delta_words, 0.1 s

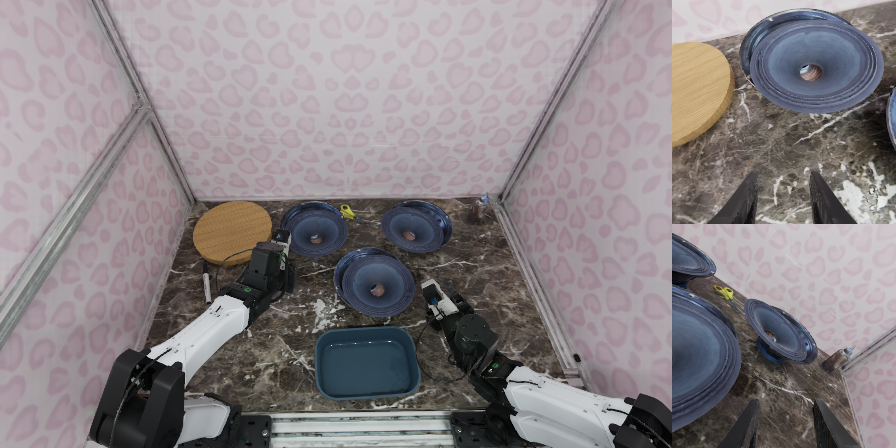R 259 736 407, -11 15 98, 80 -57 18, 36. L -135 753 478, 13 64 75, 98 4 -20, 38. Camera 906, 0 77 64, 100 0 0

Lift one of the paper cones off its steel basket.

R left 31 down 16 near 31 ccw 3 tipright 24 open 1 L right 59 up 25 near 23 tipnear 8 cw 12 tipleft 3 close 1
